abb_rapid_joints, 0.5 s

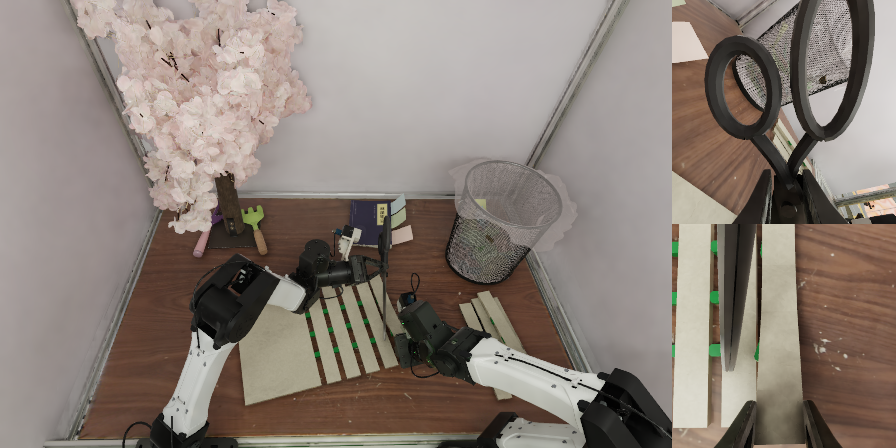R joints 39 70 31 -23 11 23, 226 -157 50, 48 15 -87, 26 -97 -2, 32. L joints -35 130 69 54 42 -57, 398 -105 111, 24 -97 -9, -44 -19 88, 22. Camera -148 24 888, 66 -1 -75, 0 -100 2
T_ROB_R: MoveAbsJ [39.4,69.8,31.2,-23.4,11.2,22.6], vmax, fine, tool0;
T_ROB_R: g_MoveTo 32.2;
T_ROB_L: MoveAbsJ [-35.2,129.6,69.2,53.9,41.6,-57.0], vmax, fine, tool0;
T_ROB_L: g_MoveTo 22.4;

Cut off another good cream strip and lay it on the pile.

T_ROB_R: MoveAbsJ [39.5,70.0,31.2,-25.0,11.9,22.9], vmax, fine, tool0;
T_ROB_R: g_MoveTo 0.0;
T_ROB_L: MoveAbsJ [-33.5,129.4,69.5,51.7,45.2,-59.6], vmax, fine, tool0;
T_ROB_L: g_MoveTo 0.0;
